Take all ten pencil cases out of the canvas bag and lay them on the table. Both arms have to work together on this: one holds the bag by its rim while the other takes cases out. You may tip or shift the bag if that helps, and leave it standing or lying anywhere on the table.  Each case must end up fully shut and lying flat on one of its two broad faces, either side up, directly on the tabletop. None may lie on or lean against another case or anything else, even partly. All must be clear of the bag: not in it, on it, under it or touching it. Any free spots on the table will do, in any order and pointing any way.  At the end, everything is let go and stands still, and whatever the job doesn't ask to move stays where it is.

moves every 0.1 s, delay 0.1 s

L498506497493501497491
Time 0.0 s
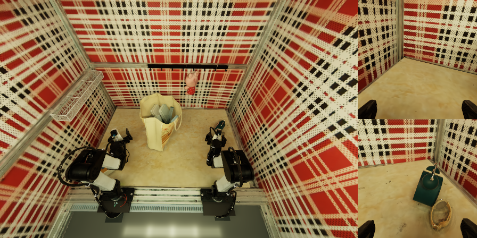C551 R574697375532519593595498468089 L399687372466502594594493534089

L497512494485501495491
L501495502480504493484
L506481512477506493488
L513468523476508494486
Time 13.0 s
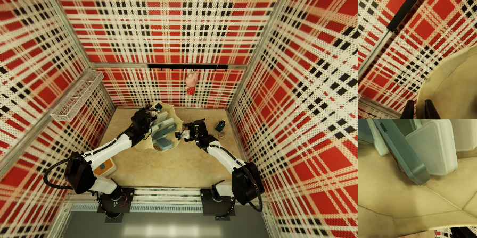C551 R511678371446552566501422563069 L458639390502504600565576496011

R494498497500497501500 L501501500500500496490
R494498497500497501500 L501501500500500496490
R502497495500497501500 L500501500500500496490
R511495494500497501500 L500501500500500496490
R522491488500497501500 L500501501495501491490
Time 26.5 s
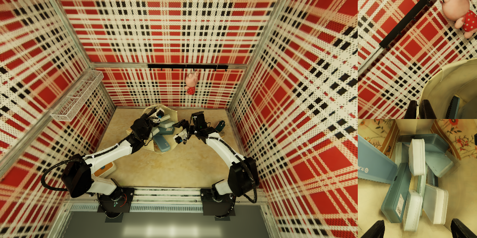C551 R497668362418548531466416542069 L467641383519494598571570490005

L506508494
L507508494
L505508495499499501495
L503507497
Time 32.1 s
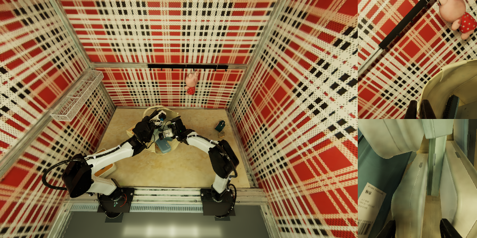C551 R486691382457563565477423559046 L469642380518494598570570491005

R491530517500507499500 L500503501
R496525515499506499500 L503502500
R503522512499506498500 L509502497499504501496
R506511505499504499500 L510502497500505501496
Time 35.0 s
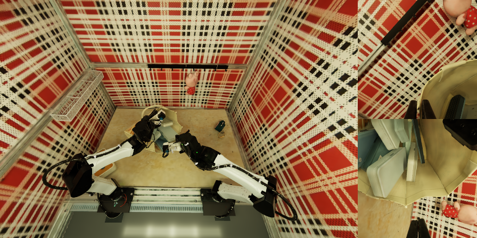C551 R500658345458546578488412546000 L467643381515494599570571494005

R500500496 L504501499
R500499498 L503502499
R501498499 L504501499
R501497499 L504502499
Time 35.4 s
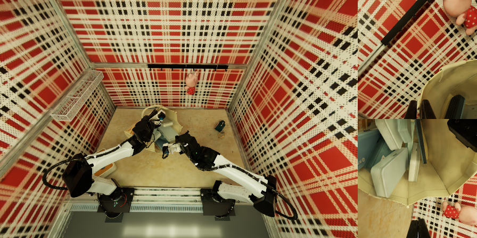C551 R500658344458547577487412546000 L467643381515494599570571494005

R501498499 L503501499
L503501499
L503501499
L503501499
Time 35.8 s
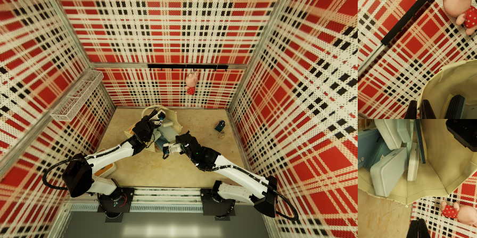C551 R500658344458547578486412545000 L467643381515494599570571494005

L503501499
L504502499
R494513507496499500532 L503502499
R490525513493497500532 L503502499
R486534517491497500522 L503502499
R483538520490496501531 L504502499
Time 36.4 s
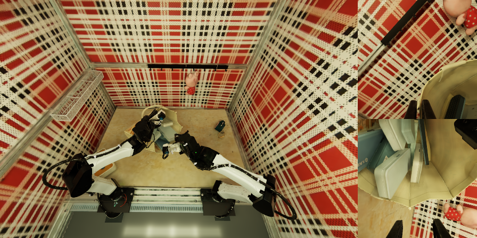C551 R499662345458550576484414549031 L467643381515494599570571494005

R480534519491495504530 L503502499
R480527518492495505516 L503501499
R483517513495496506500 L504501499
R486513511496496506500 L503501499
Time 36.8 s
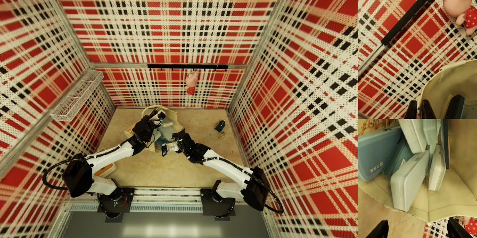C551 R496675350458559569481420557061 L467643381515494599570571494005

R489511511496497506500 L503502499
R491513512496497505500 L503502499
R492514511496497503500 L503502499
R493512509496497503500 L503502499
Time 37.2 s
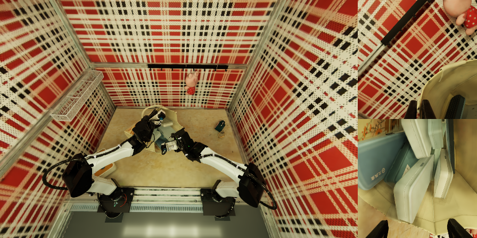C551 R494679353455561565482422560061 L467643381515494599570571494005

R493509508497498503500 L504501499
R494508507498498503500 L504502499
R494508507498498503500 L504502499
R495509507498498503500 L503502499
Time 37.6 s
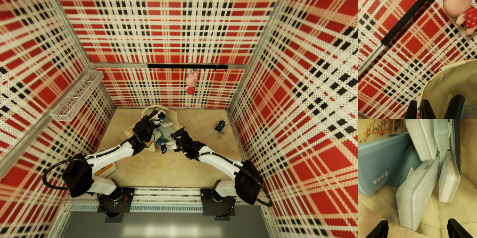C551 R493683354453562563481424562061 L467643381515494599570571494005

R496508507498499502500 L503502499
R496506506 L503502499
R497503505 L504502499
R497501505 L503502499
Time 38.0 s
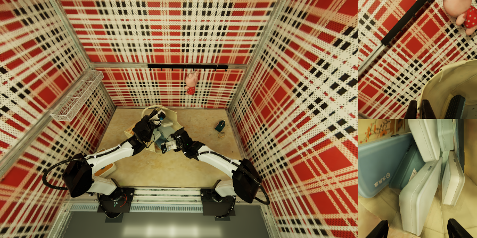C551 R493685355453563562481425563061 L467643381515494599570571494005

R497500504 L503502499
R497501504 L504502499
R497501504 L504502499
R498500504 L504502499
R499500503 L503501499
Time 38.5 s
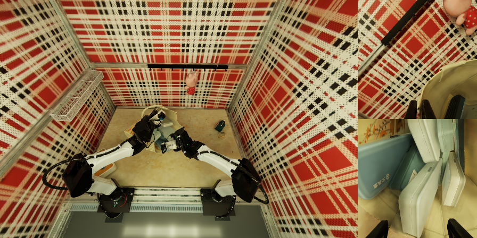C551 R492685356452563561482425563061 L467643381515494599570571494005

R499498502 L503502499
R499498501 L504501499
L503502499
L504501499
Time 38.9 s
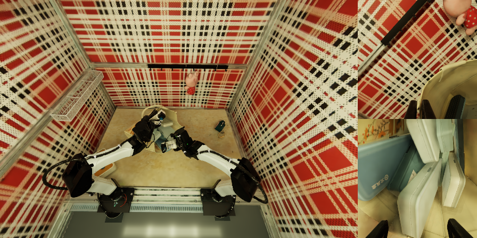C551 R492685356452563561482425563061 L467643381515494599570571494005

L504501499
R500507507499499500500 L503501499
R500516514497499500500 L503502499
R497522517497499500500 L504501499
R494521515497498500500 L504502499
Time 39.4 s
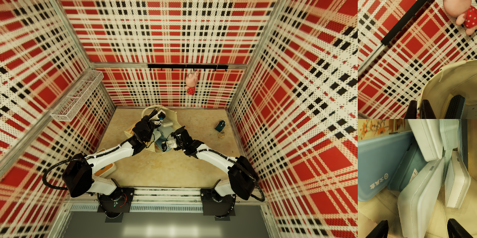C551 R493689359452565560482426565061 L467643381515494599570571494005

R488515513499497501500 L503502499
R486510514501497502500 L503501499
R488502511502498503500 L504502499
R492495508503499503500 L503501499
